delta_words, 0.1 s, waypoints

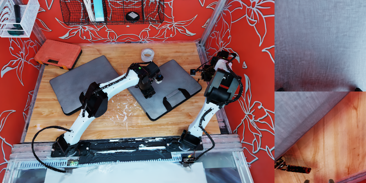R 439 883 589, -6 95 31, 8 -31 95, 20. L 70 867 471, 21 97 12, 48 0 -88, 76. Camera 916, 1 88 48, 100 -1 0

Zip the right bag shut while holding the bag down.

R left 15 near 40 tipnear 7 tipleft 2 open 1 L left 16 down 9 near 9 tipnear 2 tipleft 4 open 1
